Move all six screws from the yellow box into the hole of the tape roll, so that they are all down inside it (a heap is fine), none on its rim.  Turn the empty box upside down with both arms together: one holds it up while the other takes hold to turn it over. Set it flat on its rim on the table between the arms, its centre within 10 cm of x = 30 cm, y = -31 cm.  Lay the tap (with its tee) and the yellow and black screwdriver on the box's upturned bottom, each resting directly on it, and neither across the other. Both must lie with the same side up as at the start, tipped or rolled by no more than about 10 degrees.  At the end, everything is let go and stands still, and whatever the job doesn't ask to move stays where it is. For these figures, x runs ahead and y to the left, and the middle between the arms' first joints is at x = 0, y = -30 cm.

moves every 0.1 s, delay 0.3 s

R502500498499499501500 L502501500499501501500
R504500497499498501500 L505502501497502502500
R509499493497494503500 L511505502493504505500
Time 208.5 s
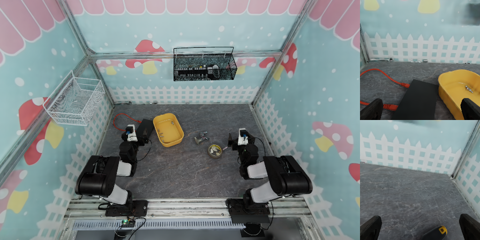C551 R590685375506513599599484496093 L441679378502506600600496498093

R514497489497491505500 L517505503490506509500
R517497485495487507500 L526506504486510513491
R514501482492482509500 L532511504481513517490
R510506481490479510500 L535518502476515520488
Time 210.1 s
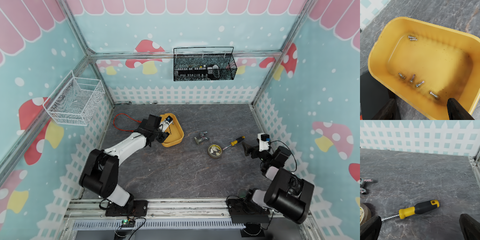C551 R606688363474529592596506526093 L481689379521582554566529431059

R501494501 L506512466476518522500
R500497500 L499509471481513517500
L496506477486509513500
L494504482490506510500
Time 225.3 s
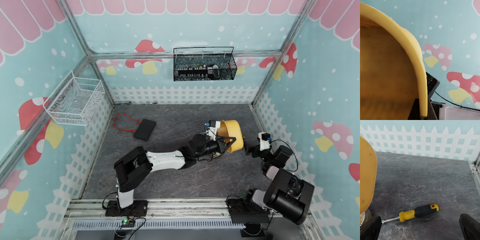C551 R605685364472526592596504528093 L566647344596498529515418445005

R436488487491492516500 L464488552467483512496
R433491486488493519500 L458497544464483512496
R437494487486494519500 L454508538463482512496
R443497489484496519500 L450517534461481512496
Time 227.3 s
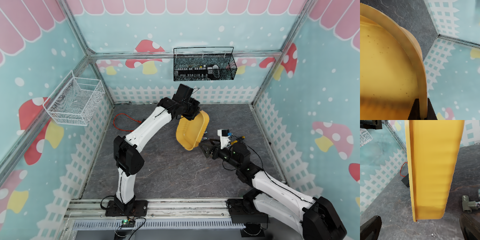C551 R536669351430521568567554552093 L528647387564563544542423549005

R499492503
R500496501
hold
hold
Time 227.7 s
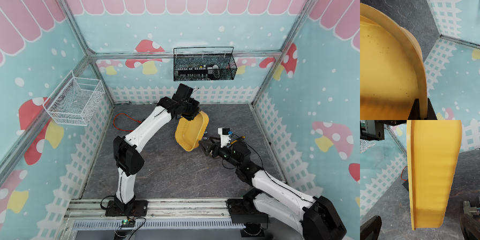C551 R536666352431518570566554552093 L527648387563565543542425551005

hold
R499503502
R497504504499500501500
R493508510499500502500
R490510515499500504500
R486509521500500504500
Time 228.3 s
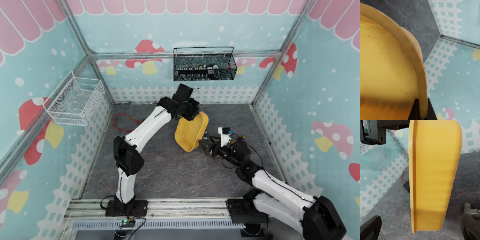C551 R535666353431517570566554552093 L527648386563565543542425551005

R484505525501500504500
R484498525503499504500
R485493523505499504500
R490492516505499503500
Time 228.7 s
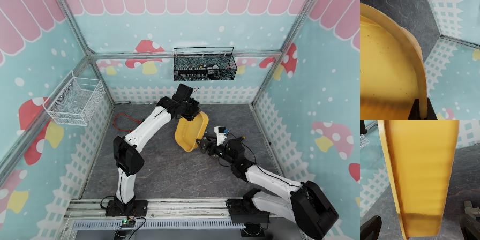C551 R532673359431521569566557549093 L527648386563565543542425551005

R493494511504500502500
R497495506503500502500
R498497503
hold
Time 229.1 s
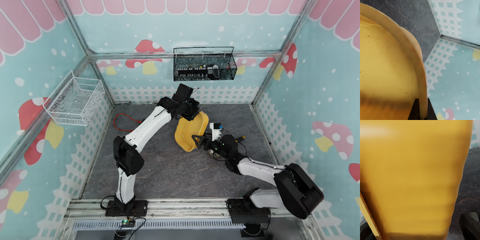C551 R528672365431518570565557550093 L527648386563565543542425551005

hold
hold
R500502500
R500502500
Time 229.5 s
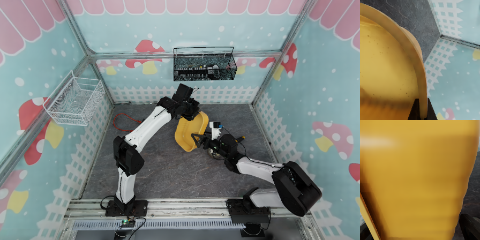C551 R527671366430515570564557551093 L527648386563565543542425551005

hold
hold
R500501500499500499495
R501501500499500499495
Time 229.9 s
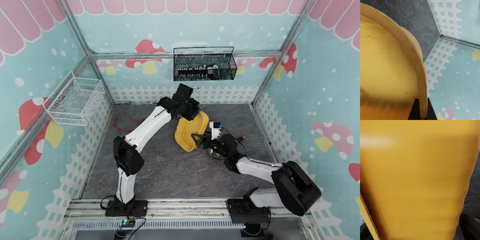C551 R527671366430515570564557551093 L527648387563565543542425551005

R501501500499500499490
R501501500499500499490
R500502499499499499490
R500501499500499500490
R500501499500499500490
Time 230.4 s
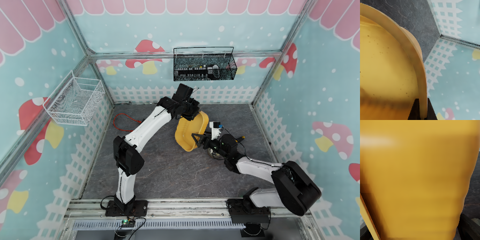C551 R527671366430515570564557551083 L527648387563565543542425551005

R500501499500499500490
R499500499500499500490
R499500499500499500490
R499500499500499500490
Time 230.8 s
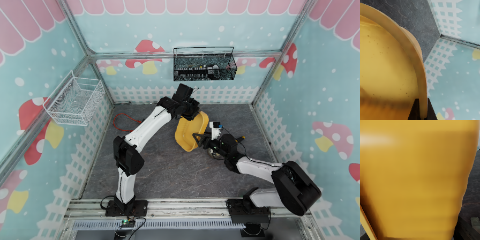C551 R527672366430516570565557551069 L527648386563565543542425551005

R499500499500500500495
R499500499500500500495
R500500499500500500495
R500500500500500500505
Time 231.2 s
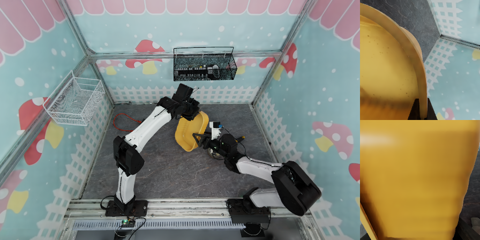C551 R527672366430516570564557551068 L527648386563565543542425551005

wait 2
L500500501500500500539
L500501501500500500539
L500501500500500500527
R501497501 L499505499
R501496501 L499506498
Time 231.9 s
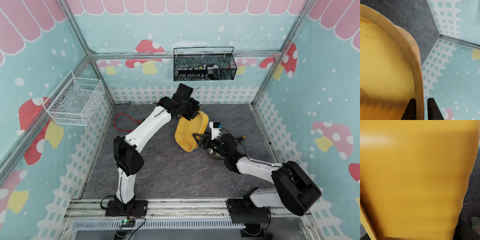C551 R527673366430518569565557551068 L528646387564563544541424550042

R501496501 L498507498
R500496501 L495503495
R500496501 L491498493
R500496501 L479487486
R501496501 L467475479
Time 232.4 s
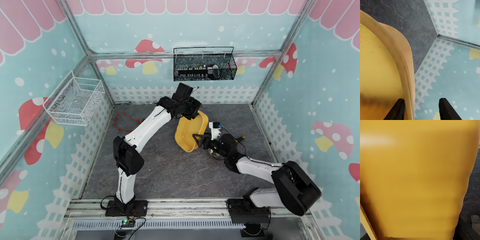C551 R527673365430518569565557551068 L528646387564563544541424550042

R501496501 L452472482500496501500
R501497501 L444472488501493500500
R499497499503500498500 L432488502500488501500
R498497498504500496500 L424503513498485501500
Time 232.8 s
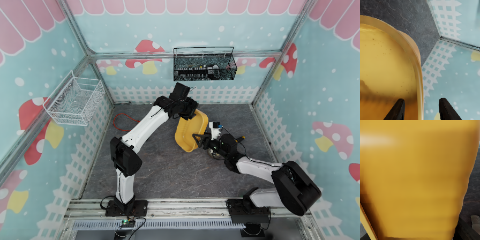C551 R527672366430517569564557551068 L520643385562564545541425552042

R496496495508499489500 L417513517498482501500
R493494493512498484500 L416513517499481500500
R490492489517496476500 L424506511501483500500
R488492489521496470500 L433499508504485499500
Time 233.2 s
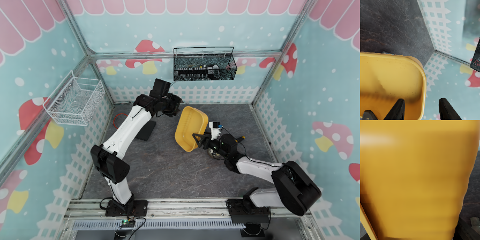C551 R527672365430517570566554553068 L495642390552565555531426559042

R487494488524496465500 L447496505504488499500
R488497488525497462500 L457498502503490499500
R490501488525497460500 L472497501503494499500
R491503489525498459500 L482498499503497500500
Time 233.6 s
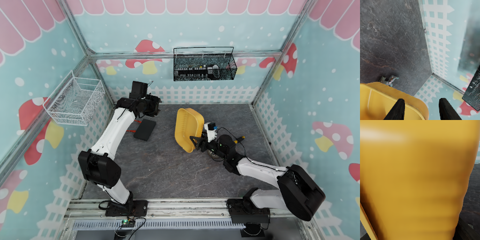C551 R522668361430518569571526566068 L469646394539566564518427566042

R492506489525498459500 L493496497
R492508489525498459500 L499494496
R492512489524497459500 L501493495
R492515489524497459500 L501494495
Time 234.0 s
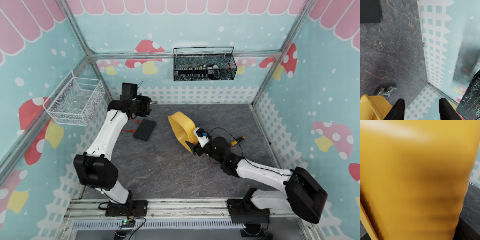C551 R516667355433524570568483571068 L460647395534566567513426566042

R491523490524497459500 L501495495
R491530490524497458500 L501497497
R491536490524497458500
R491536490525497459500 L501502500
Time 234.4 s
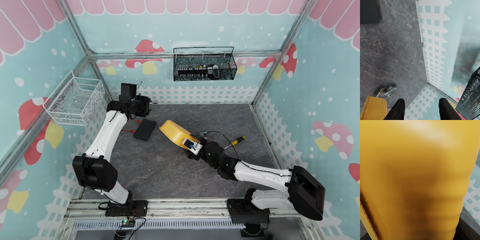C551 R510669349438529572550443566068 L460645394535564568514425564042

R492540491527498462500 L501502500
R494546491528499465500
R499546493526501473500
R501539496525502480500
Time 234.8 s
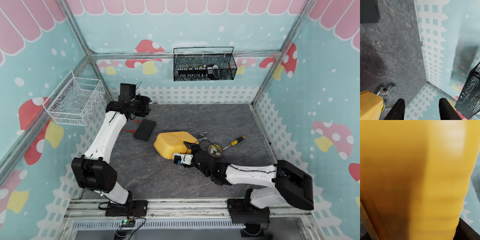C551 R504681344444535575517416551068 L460645394535564568514424564042

R501528500521502490500
R500521501518503496500
R501517502513503500500
R503516501508502502500
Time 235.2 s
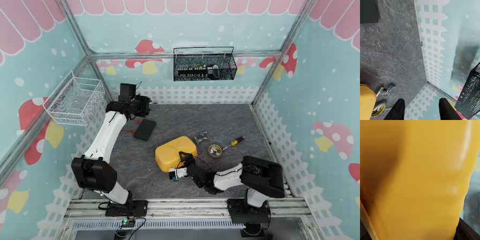C551 R502699340451533581489406532068 L460645394535564568514424564042

R504511501505502502500
R505509500503502502500
R505506500
R506506500
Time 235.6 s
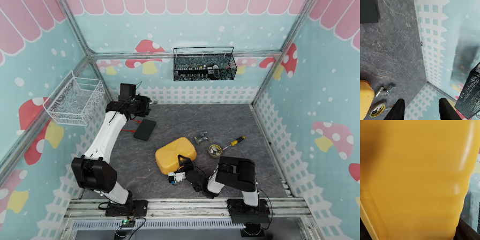C551 R501705341451525584489403522068 L460645394535564568514424564042

R506507499
R506509499499502497500
R507511499499502496500
R507511499499502496500
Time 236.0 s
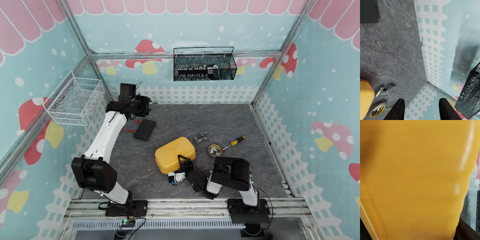C551 R501704341451521584493402520068 L460645394535564568514424564042

R506511498499501496500
R504508498499501497500
R502505498
R501502499
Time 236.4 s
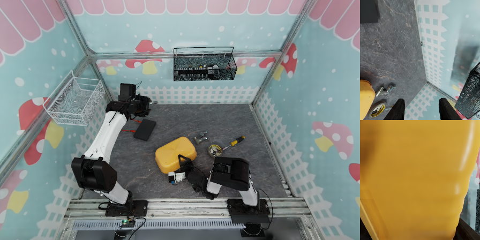C551 R502705341452522585492402520068 L460645394535564568514424564042

R501503500
R501503500
R501502500
R501502500
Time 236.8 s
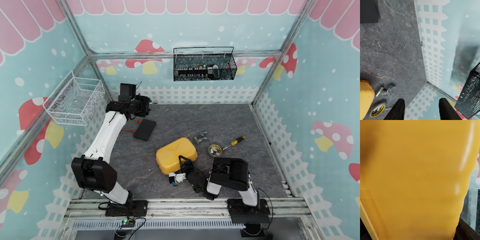C551 R502706341453522585491403521068 L460645394535564568514424564042

R501502500
R501502500
R501502500
R501502500
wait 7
R500500501498500498514
R499498502497500497510
R498495503494499496515
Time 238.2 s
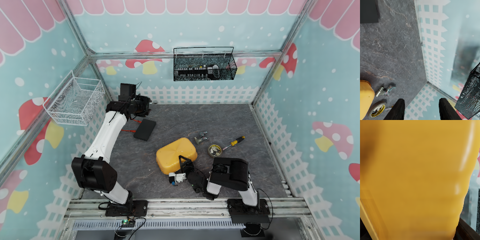C551 R502706341453522585491403521068 L460645394535564568514424564042

R495493503491499496509
R494493504488499495511
R493496503486499495506
R494498500485499496500
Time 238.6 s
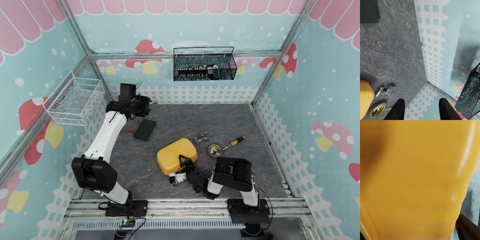C551 R503707341455529584485404525087 L460645394535564568514424564042

R496502497485499495500
R499503492486499496500
R501500490488499497500
R505500484490499499500
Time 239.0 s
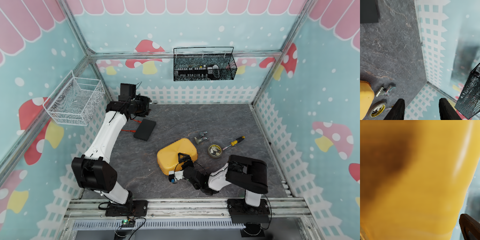C551 R503707341458543580478410537092 L460645394535564568514424564042

R506499479492499500500
R508499474495499501500
R511498471497499502500
R511491475497500501500
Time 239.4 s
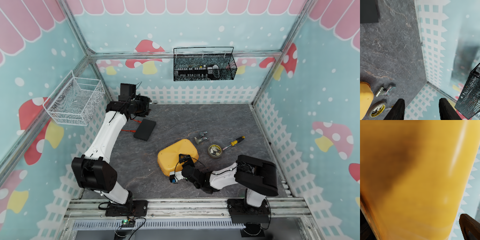C551 R505708338461552576474415546092 L460645394535564568514424564042

R511484480497502501500
R508474487496502500500
R506468491496502500500
R503472496497502500500
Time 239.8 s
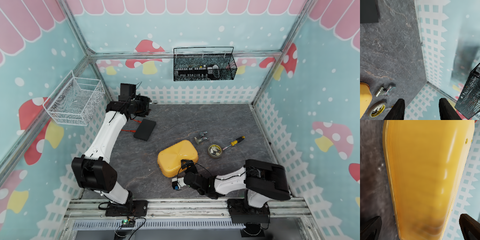C551 R509707330459555573472417548092 L460645394535564568514424564042

R500477497497502501500
R505478499495501499500
R509473502493501498500
R513465514487501497500
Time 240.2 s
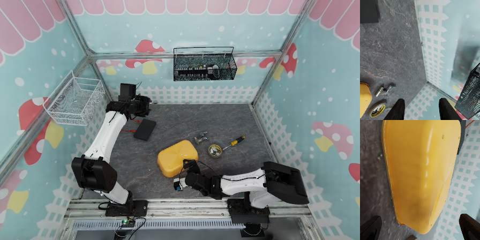C551 R511700328461558572472419551092 L460645394535564568514424564042

R517465525483501496500
R524472539476500491500
R528480544471497486500
R530489550466494488500
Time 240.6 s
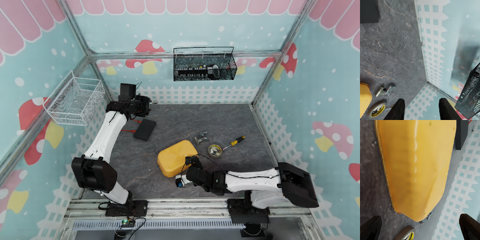C551 R516691333467565568472424559092 L460645394535564568514424564042

R531501550462492490500
R533518549458492497500
R532525549457492504500
R526529544459494511500
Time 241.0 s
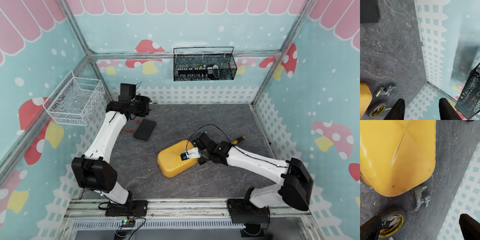C551 R525684353478581554472442576092 L460645394535564568514424564042

R521528540462495515500
R513523528468496517500
R508518521473497517500
R503511509478497515496
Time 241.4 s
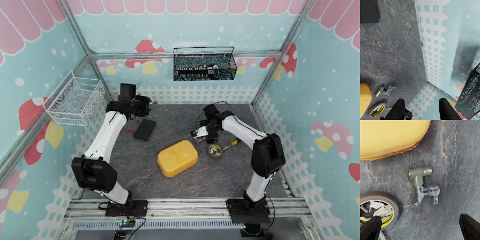C551 R541694380479596516477479595092 L460645394535564568514424564042

R500506504482498513500
R497502497486498511500
R495500494489498509500
R495498492492499507500
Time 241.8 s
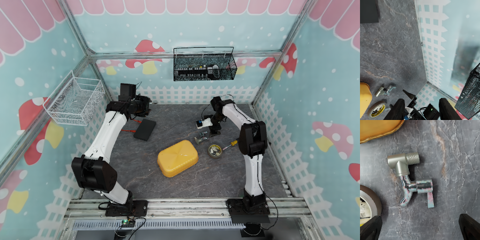C551 R546701391469595498479496598089 L460645394535564568514424564042

R494497493494499506500
R495497494495499506500
R495498496496499505500
R495498497496499505500
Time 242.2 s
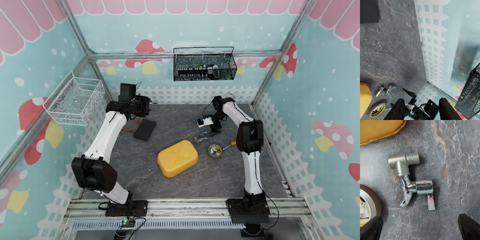C551 R546702391466594492479500598089 L460645394535564568514424564042

R496499497496500505500
R497499497497500504500
R498499496497500503500
R498499498
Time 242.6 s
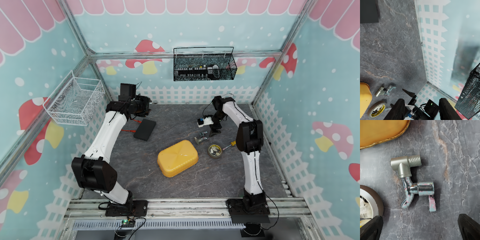C551 R545701391463593490478502598089 L460645394535564568514424564042

hold
hold
hold
hold
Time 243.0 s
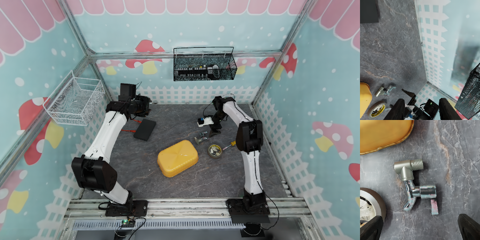C551 R545701390461591488478504597089 L460645394535564568514424564042

hold
R497505500501499498500
R493510499502497496500
R487524498503495492500
R482538497504493489500
R485548497503494489500
R493550500503497492500
R501539505503500494500
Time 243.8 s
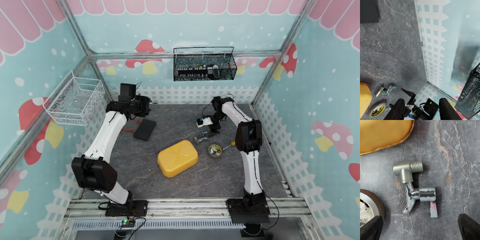C551 R542704389464592487474503597089 L460645394535564568514424564042

R505528508504502496500
R504513509504502497494
R504503506503502497494
R504501504502501497488
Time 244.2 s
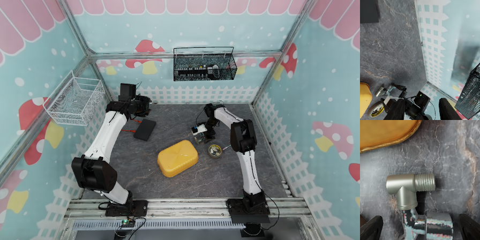C551 R538716387469594485470505595089 L460645394535564568514424564042

R504501503502501497488
R504501503502501497488
R504501503502501497488
R504501503502501497488
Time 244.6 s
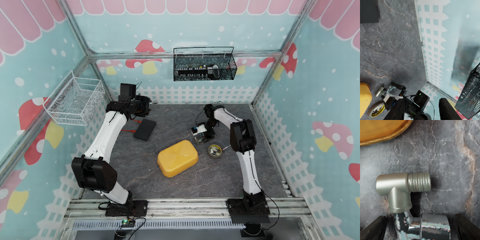C551 R538717388469594486470504595077 L460645394535564568514424564042

R504501503502501497488
R503501503502501498488
R502500502502501498488
R502500502502501498494
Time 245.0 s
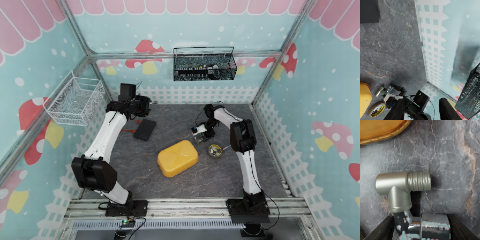C551 R539717388470595487470504595058 L460645394535564568514424564042

R502500502502501499494
R502500502501500499494
R502500501501500499504
hold
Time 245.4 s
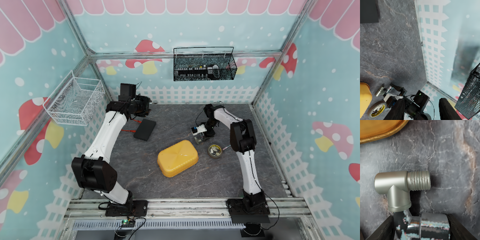C551 R539717388470595487471504596057 L460645394535564568514424564042

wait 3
R501495500
R501490500
R499474499
R497458498
R490441494
R481427488500500504500
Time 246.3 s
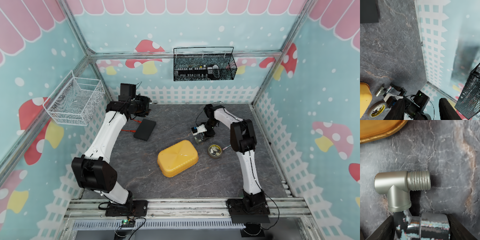C551 R540717388472595488471504596058 L460645394535564568514424564042

R466425476499499505500
R455427465498499506500
R441439452496499506500
R434451445496500506500
